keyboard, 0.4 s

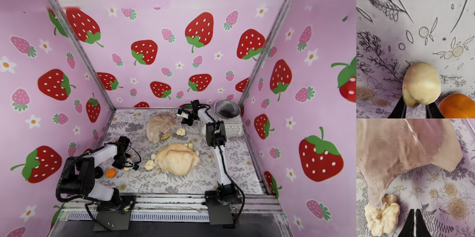R 18 841 666, -66 73 14, 21 0 98, 4. L -386 877 332, -20 98 -3, -35 -10 -93, 25. Camera 899, -2 77 64, 100 2 0

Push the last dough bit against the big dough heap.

R> x1 L> d41 r2 s22 k1 l11 x1
